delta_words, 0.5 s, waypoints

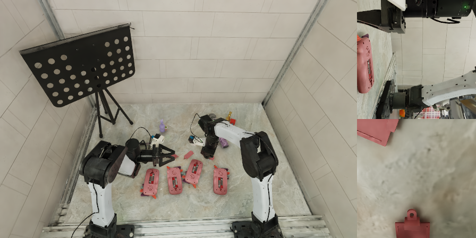R 186 873 477, 1 100 -1, 39 1 92, 46. L -7 762 400, 100 0 2, 0 -100 0, 52. Camera 902, 2 78 63, 100 -3 0

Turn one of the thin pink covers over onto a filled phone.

R left 4 down 21 near 4 tipaway 0 open 1 L right 0 tipaway 0 close 1
